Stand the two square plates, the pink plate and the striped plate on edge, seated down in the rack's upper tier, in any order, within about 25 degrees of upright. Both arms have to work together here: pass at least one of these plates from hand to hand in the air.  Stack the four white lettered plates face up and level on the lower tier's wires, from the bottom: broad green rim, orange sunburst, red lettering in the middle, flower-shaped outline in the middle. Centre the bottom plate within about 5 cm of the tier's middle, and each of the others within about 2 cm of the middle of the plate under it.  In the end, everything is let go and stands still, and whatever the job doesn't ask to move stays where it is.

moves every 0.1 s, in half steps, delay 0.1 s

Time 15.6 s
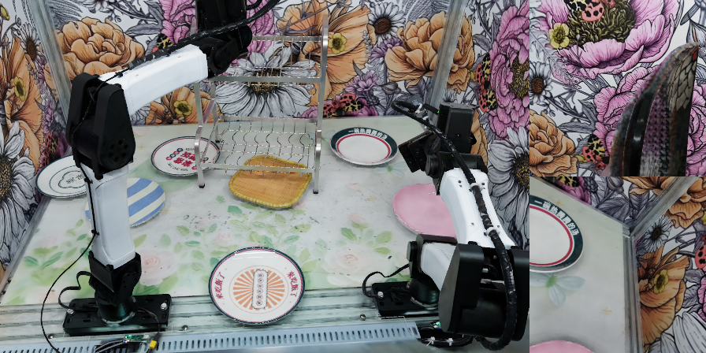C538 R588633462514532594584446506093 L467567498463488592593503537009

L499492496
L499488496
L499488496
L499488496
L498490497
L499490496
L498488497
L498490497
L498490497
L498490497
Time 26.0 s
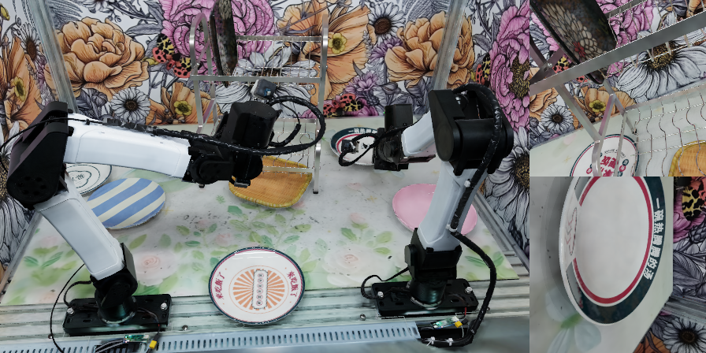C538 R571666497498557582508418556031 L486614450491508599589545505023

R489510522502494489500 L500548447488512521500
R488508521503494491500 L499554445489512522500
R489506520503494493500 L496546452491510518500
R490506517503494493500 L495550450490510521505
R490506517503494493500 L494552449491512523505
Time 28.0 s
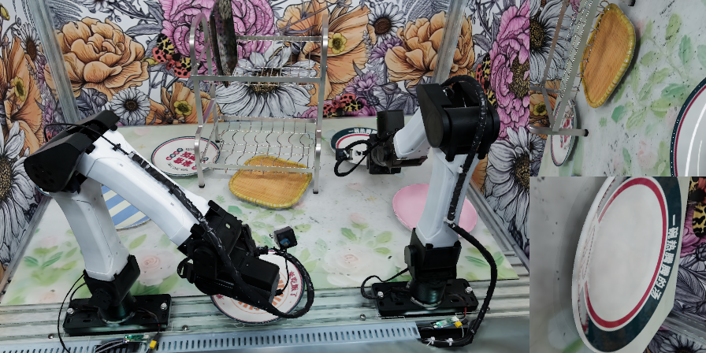C538 R568672501498557582499418557031 L490654405523540589530584454027

L493536437491508523500
L491536434493508525500
L488538433493508525500
L489528449494504519500
L489524452495502518500
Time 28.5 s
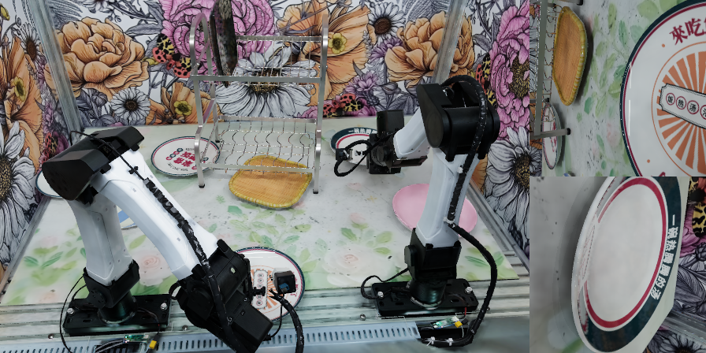C538 R568672501498557582499418557031 L490663389526549583507585447027

L489522452496504519500
L489522449498504518500
L488522450498504518500
L489512474501500512500
L491508480502498511500
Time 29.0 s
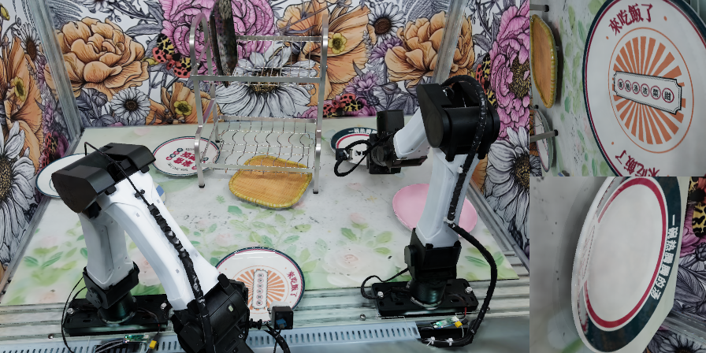C538 R568672501498557582499418557031 L489669379525555580496583444027

L491508480502498511500
L493506483504500509500
L493504483503500508500
L492502488503498508500
L495502489503498508500
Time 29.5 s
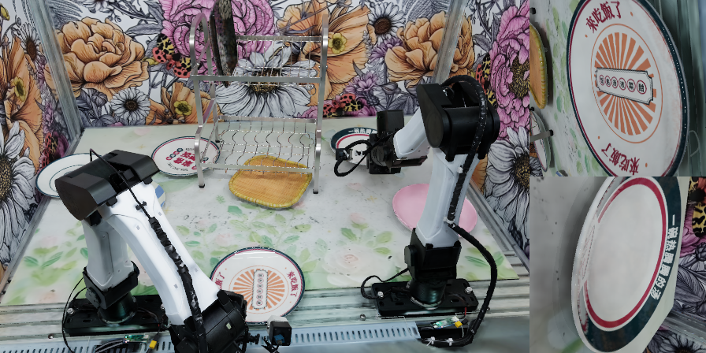C538 R568672501498557582499418557031 L488671375524557579491582444027

L495502489505498507500
L493502490505498507500
L494500492505498507500
L494500492505498507500
L496500491505498507500
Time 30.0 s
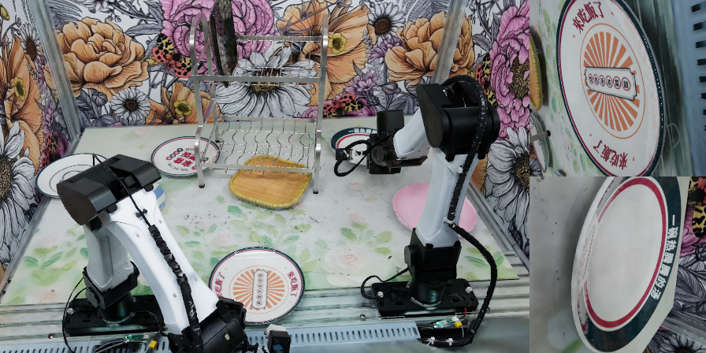C538 R568672501498557582499418557031 L487672373524558578488582443027

L495498493506498505500
L496498498505498504500
L495496503505498504500
L496494505505496504500
L496494505507496503500
L496494505507498503500
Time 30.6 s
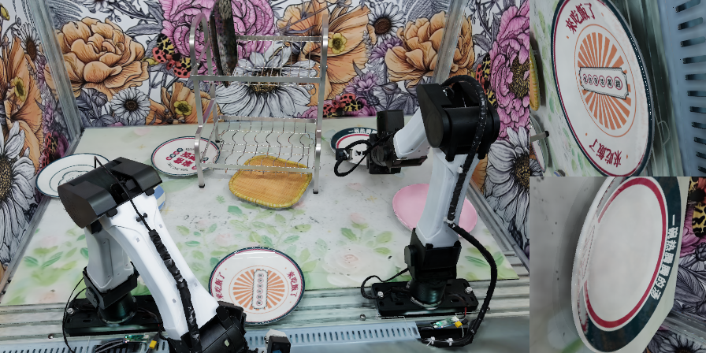C538 R568672501498557582499418557031 L487672371523558578486581444027

L498496504
L498496504
hold
hold
hold
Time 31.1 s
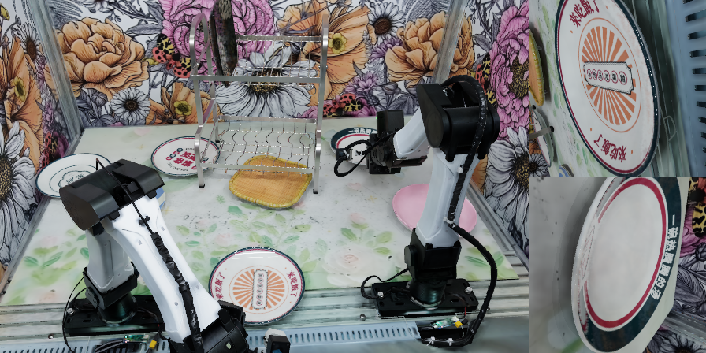C538 R568672501498557582499418557031 L486672372522557579486582445027

hold
hold
R500512507503500501500
R497522514506500501500
R498540518507500500500
R498548521508500502500
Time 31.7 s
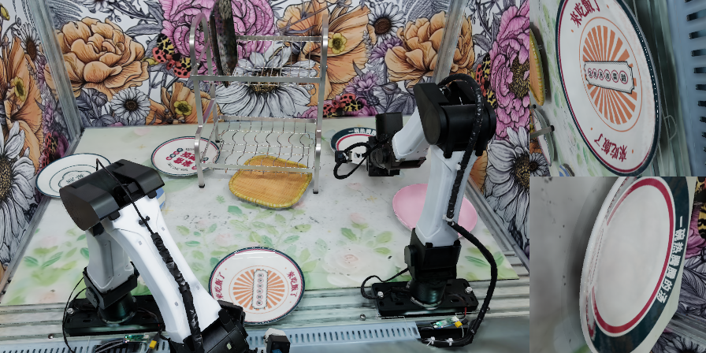C538 R568676502498558581499419558031 L486672372522557580486582445027

R499552523506500501500
R500552522503500501500
R500532529
R500508539508500502500
R502512535
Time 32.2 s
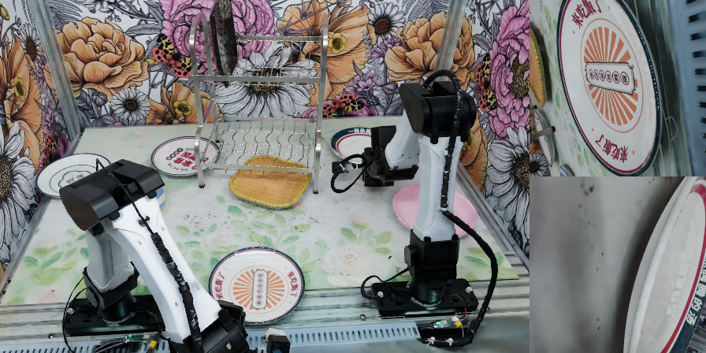C538 R568686507498558582499418558031 L486672372522556580486583446027

R503514529
R505516525
R506518523
R507518510494500499470
R507518500494500499470
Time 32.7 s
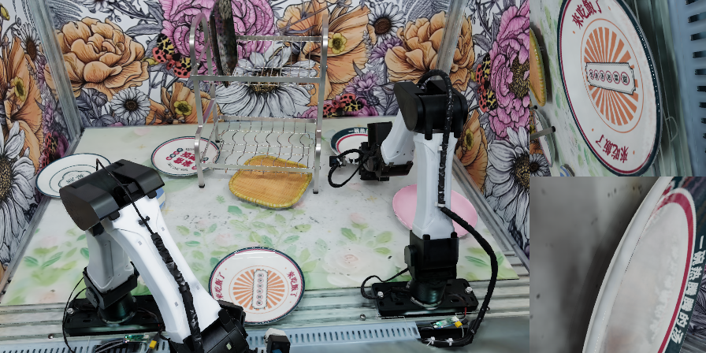C538 R567687515498555583499417555012 L486672372522556580486583446027

R507500493494500499489
R508494487492500498494
R510480486492500498494
R509466484492500498494
R510452486493500497494
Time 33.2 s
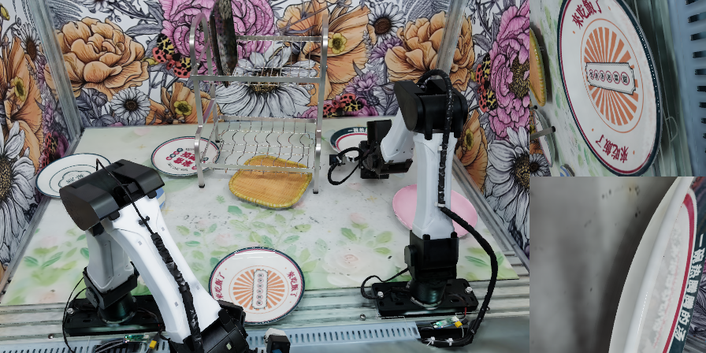C538 R567685515498556583499417556007 L486672372522556580486583446027

R509440492
R507430500503500501494
R506422508510500500494
R506428515513500501494
R504434519516500501494
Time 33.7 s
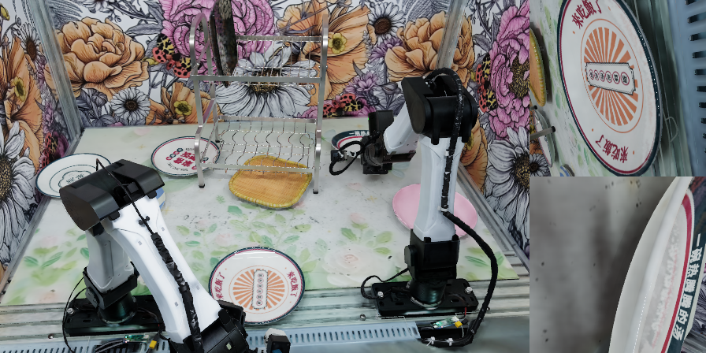C538 R567682511499563578498422563007 L487672372522556580486583446027

R505440521518500502494
R505442521518500502494
R505440521520500501494
R505440521520500501494
R505444521518500502494
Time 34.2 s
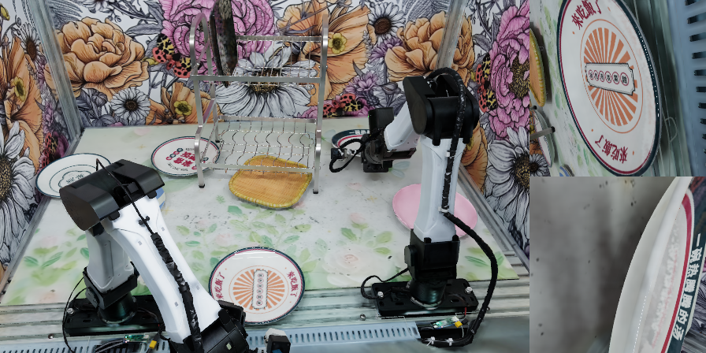C538 R567679512499562578498422562007 L487672372522556580486583445027

R505458518516500501494
R502476513510500500494
R498490508
R498496504
hold
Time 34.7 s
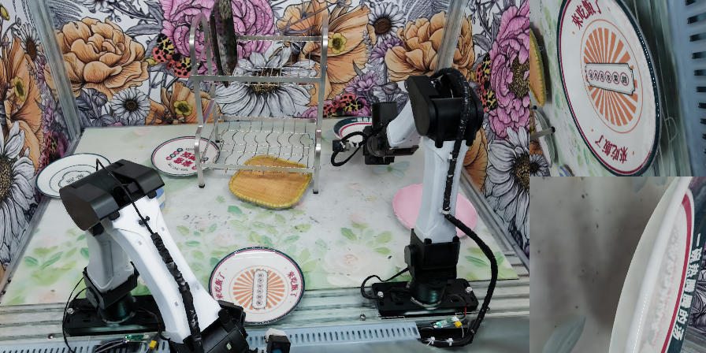C538 R568674514499557582499418557007 L487672372522556580486583445027

hold
hold
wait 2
R504498478496504501494
R511494456489510502494
R516484428487514502494
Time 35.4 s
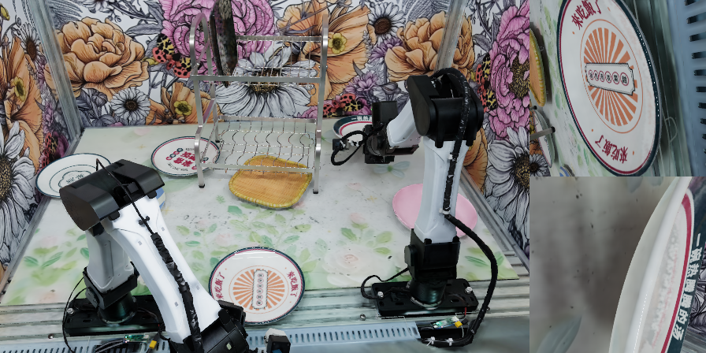C538 R568671514499556583499417556007 L487672372522556580486583445027

R519486407482520502494
R521500400477522501494
R513510396474524501494
R508514392471524500494
R505514387471526500494
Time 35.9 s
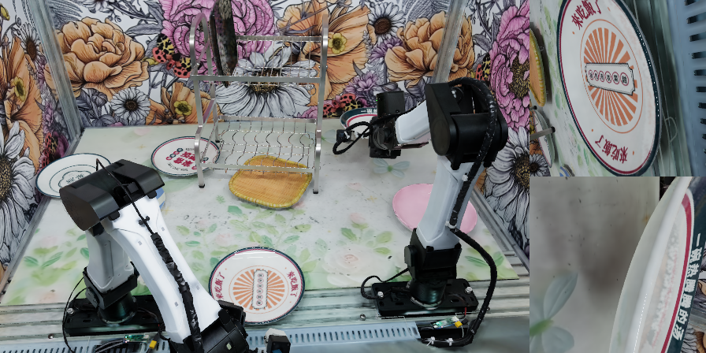C538 R569661502504557582505418557007 L487672372522556580486583445027

R510522408474522498494
R510524408476524497494
R508526402475524495494
R504520390475526495494
R508520409478522496494
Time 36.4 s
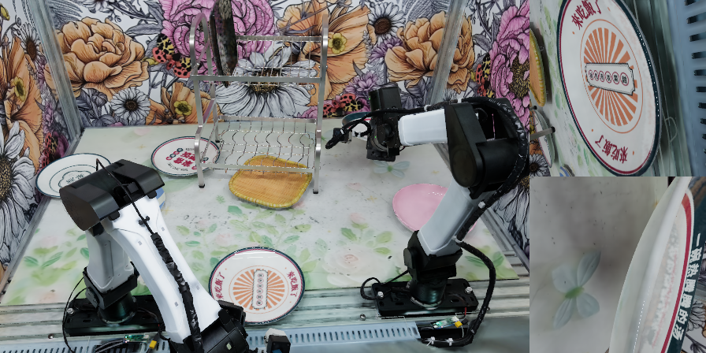C538 R566654488509561579511421560007 L487672372522556580486583445027

R514520410479524495494
R514522408478526493494
R505512397480524492494
R511510417484522491494
R513504420486524490494
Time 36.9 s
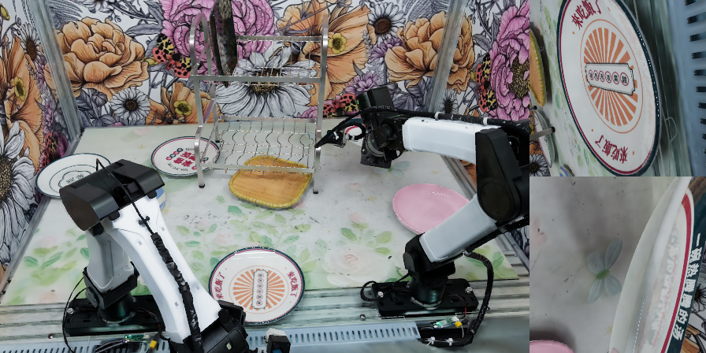C538 R561650473511564576517423562007 L487672372522556580486583445027

R512496422489524491494
R502484411492522491494
R513488430492520491494
R513488435493522490494
R505492433494520487494
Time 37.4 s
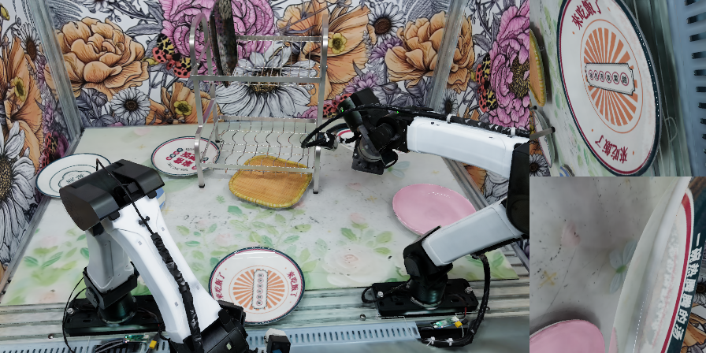C538 R555644461511565575522425562007 L487672372522556580486583445027

R491486424495516486494
R506494445495516486494
R508496455498518482494
R500498458498514480494
R477490453501508480494
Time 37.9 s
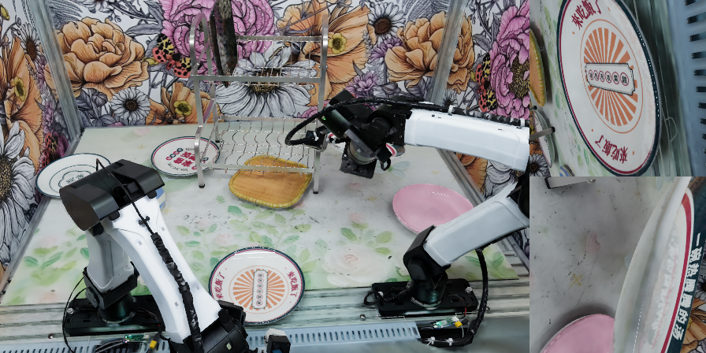C538 R546640451508567574525427564007 L487672372522556580486583445027

R487490463504508481494
R489492474506510481494
R485494481507508478494
R466492482509504477494
R475494488510504479494
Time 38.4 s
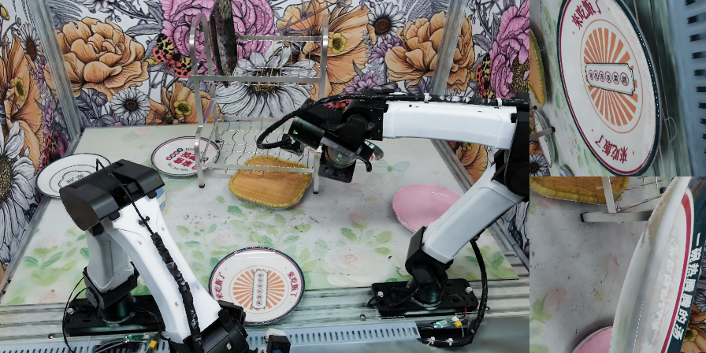C538 R531637443502569572523429567007 L487672372522556580486583445027

R474496498511502478494
R473498507512502475494
R457496508513500474494
R467500508513500474494
R466502518515500475494
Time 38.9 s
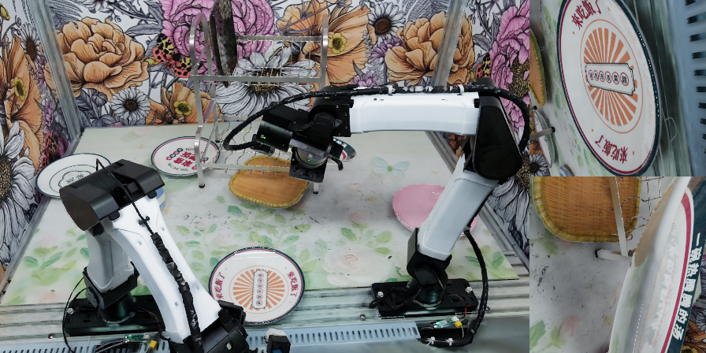C538 R518636441499569573521429567007 L487672372522556580486583445027

R466504531515500475494
R451504538516498474494
R463506535515496475494
R470512545515498475494
R474516557513498474494
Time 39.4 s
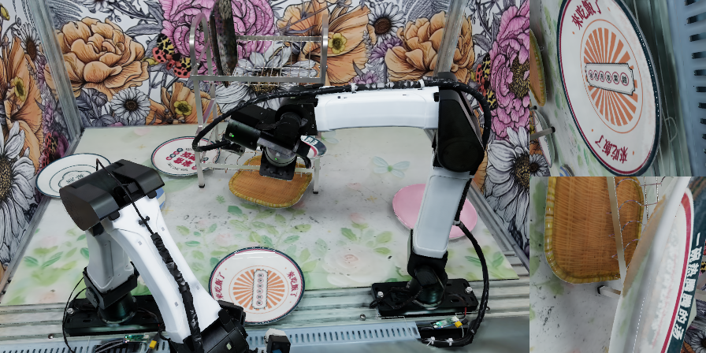C538 R502636445495567574518428567007 L487672372522556580486583445027

R464520568513500474494
R474522557512500475494
R478526559512500475494
R483530567510500476494
R480534580510500476494
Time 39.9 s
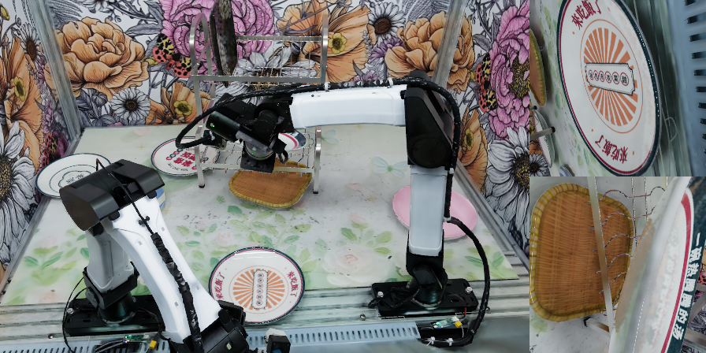C538 R493638454495565576515426565007 L487672372522556580486583445027

R489534566509500477494
R494540565506500477494
R496544568504500478494
R495548581504502481494
R503544561502502482494
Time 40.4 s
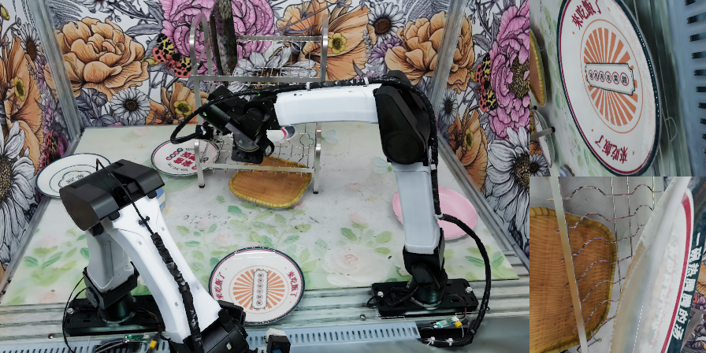C538 R487642470496562578513423562007 L487672372522556580486583445027

R509550559501502480494
R511552563501502480494
R512550557500502483494
R522556560500504483494
R525558558499504481494
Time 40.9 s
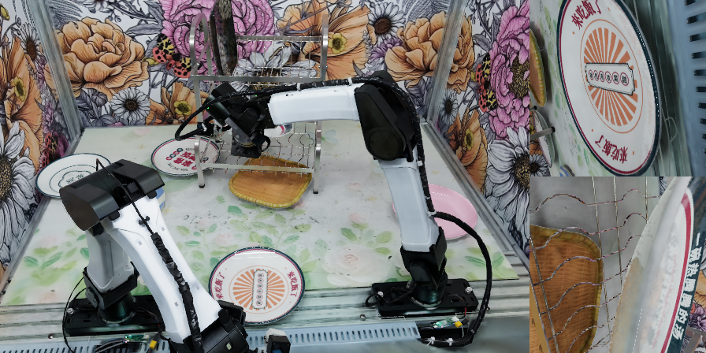C538 R487647481497562579512422562007 L487672372522556580486583445027

R527560554499504481494
R531568549498506480494
R526558531498504482494
R526556523498504482494
R527556518496504483494
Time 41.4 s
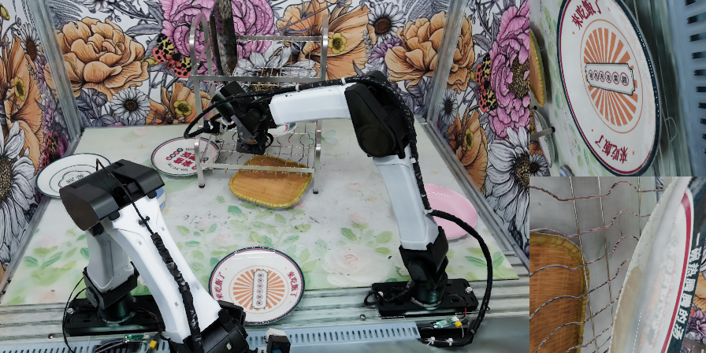C538 R489651490499561580512421560007 L487672372522556580486583445027

R528560512495504482494
R532568512494506480494
R534570511492506478494
R533568506492506478494
R533568506494506480494
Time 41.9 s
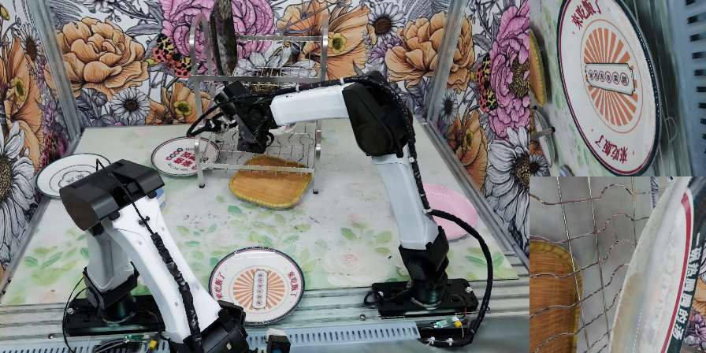C538 R489652494498560580513421559007 L487672372522556580486583446027

R534566503494506480494
R531564503494506480494
R533566502492506481494
R534566503492506481494
R534564501491506480494
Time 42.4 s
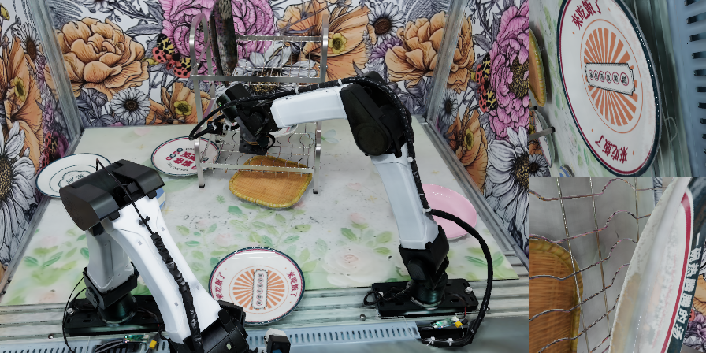C538 R490655495499560580513420559007 L487672372522556580486583446027

R532560497492506478494
R528558495494504480494
R528556495492504481494
R527554493492504481494
R527552493492506481494
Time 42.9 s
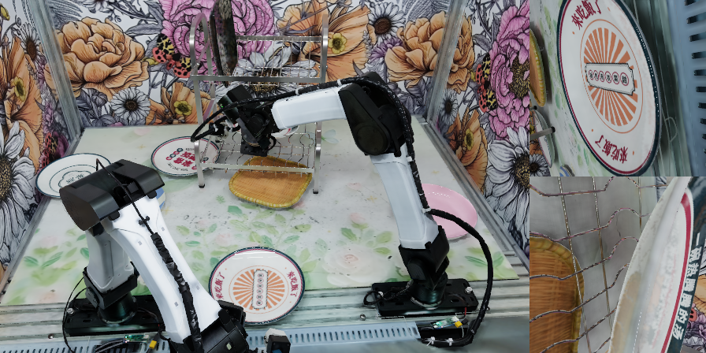C538 R491656496499560580512421560007 L487672372522556580486583446027

R528548495493506483494
R525534495494506485494
R522514497498504489494
R513498501501504494494
R507492503
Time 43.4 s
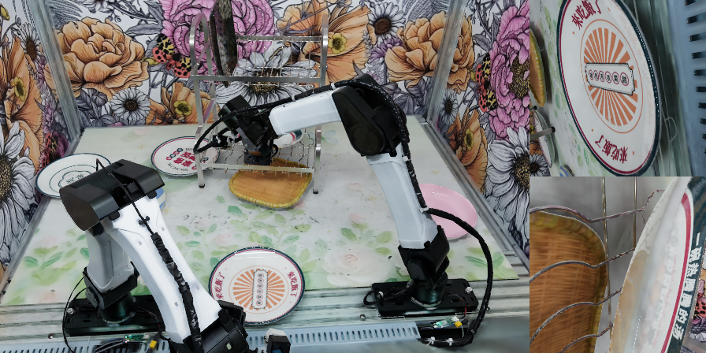C538 R494663495505563577507422563007 L487672372522556580486583446027

R503492501
R500494500
R498494501
R497494499
R497494499
R497494499
R497494499
R498494501
R497494499
R497494499
R497494499
R497494499
R498494501
R498494501
R498502504502502503494 L506522501496500498500
R497510509504504502494 L509544503495500496500
